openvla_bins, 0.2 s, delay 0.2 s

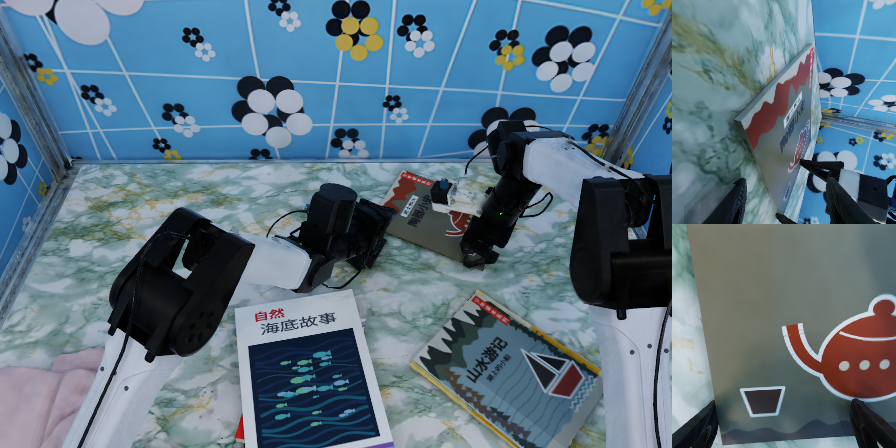R 255 33 927, -14 56 82, 48 -68 55, 93. L 88 5 923, 63 -20 75, 28 -84 -46, 59. Camera 716, 0 -68 -73

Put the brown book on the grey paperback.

128 128 128 128 128 128 255 127 127 128 128 128 128 163
